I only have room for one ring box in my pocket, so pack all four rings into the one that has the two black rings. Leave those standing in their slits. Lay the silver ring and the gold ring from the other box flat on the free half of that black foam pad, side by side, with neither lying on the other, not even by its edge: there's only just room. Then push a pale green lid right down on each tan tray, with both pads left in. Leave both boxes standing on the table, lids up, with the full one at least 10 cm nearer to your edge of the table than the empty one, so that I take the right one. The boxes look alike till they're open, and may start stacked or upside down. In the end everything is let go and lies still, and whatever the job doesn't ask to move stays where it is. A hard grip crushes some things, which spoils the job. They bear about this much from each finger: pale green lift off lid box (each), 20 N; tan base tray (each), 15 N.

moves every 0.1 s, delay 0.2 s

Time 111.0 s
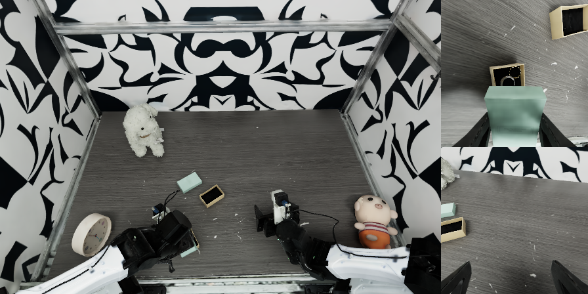C553 R544695350477536590597499526090 L474702319523589538584462539050

L499505502499500502500
L499508503498499503500
L499510505497499503500
L500507504
L502506504499500501500
L503506502498502501500
L502507501498502502500
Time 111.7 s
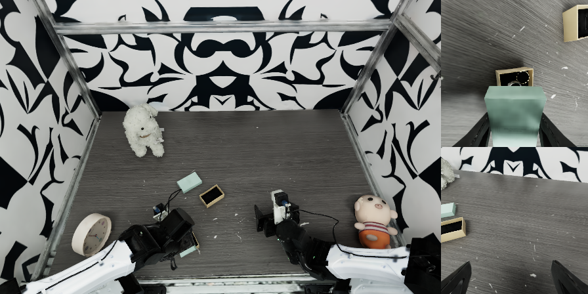C553 R544695350477536590597499526090 L473706320518592535585467542050

L502507501498502502500
L503506501
L503503501
L502501500
hold
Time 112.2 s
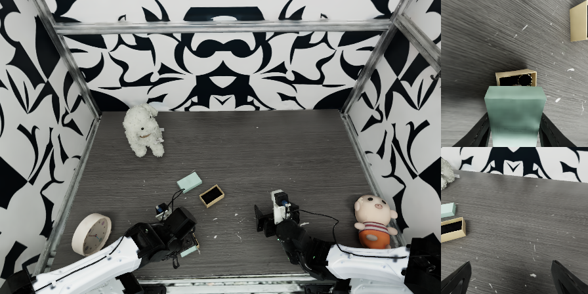C553 R544695350477536590597499526090 L474708321516593533586470542050

L500501498
L500501499
hold
hold
hold
